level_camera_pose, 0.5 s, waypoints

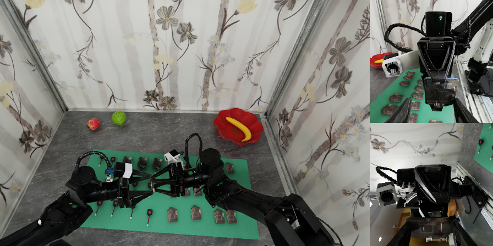R -69 624 302, -98 4 -18, 5 100 -8, 51. L -94 636 304, 98 5 19, 19 -8 -98, 57. Camera 874, 3 74 67, 100 -4 0
R483656326402504482505600492051 L476659326598505519519492402057

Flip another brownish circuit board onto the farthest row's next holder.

R482654327401501483501600498040 L477655325598501519519498402056
